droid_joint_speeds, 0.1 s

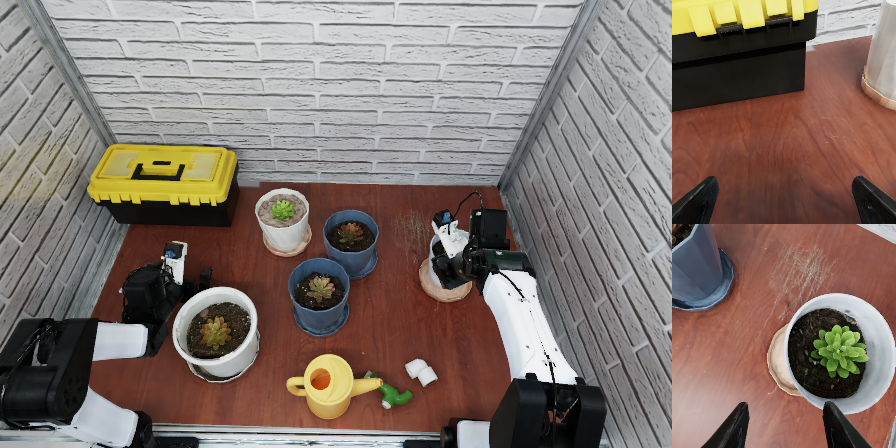R joints -5 78 63 -42 -8 -28, 353 -313 171, 55 9 -83, 37 -92 15, 55. L joints 2 90 22 44 5 10, 390 294 79, 91 -8 -41, -14 -98 -11, 95. Camera -108 -61 896, 62 0 -79, 1 -100 1

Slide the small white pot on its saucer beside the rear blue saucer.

[0.01, 0.43, 0.56, -0.37, 0.04, -0.15, 0.53, 0.00, 0.00, 0.00, 0.00, 0.00, 0.00, 0.00]
